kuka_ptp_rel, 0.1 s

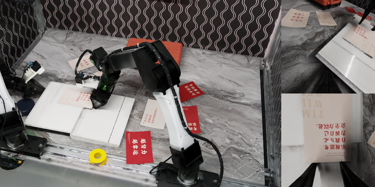R joints 53 120 84 -37 -14 -34, 246 86 44, -1 38 -92, 100 -2 -2, 56. L joints 37 108 44 -35 55 88, 269 333 24, 41 -72 -56, -78 -60 20, 0. Camera -569 -286 938, 70 17 -70, 23 -97 0

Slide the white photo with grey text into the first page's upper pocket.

R: PTP_REL {A1 0.17, A2 0.49, A3 0.81, A4 -0.30, A5 0.05, A6 0.17}
R: GRIP(56.5)
